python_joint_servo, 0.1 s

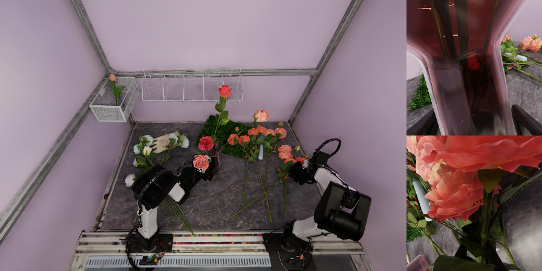R joints -28 85 46 -27 -25 32, 315 -395 58, 52 20 -83, -67 -51 -54, 23. L joints -37 110 29 76 3 9, 356 30 100, 77 -63 -10, -64 -76 -15, 86. Camera -121 60 878, 65 0 -76, 0 -100 -1
right.servo_j([-0.491, 1.482, 0.809, -0.478, -0.437, 0.555])
right.gripper.move(0.023)
left.servo_j([-0.643, 1.918, 0.499, 1.333, 0.051, 0.159])
left.gripper.move(0.086)

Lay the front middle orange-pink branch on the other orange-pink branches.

right.servo_j([-0.527, 1.429, 0.838, -0.579, -0.461, 0.504])
left.gripper.move(0.045)
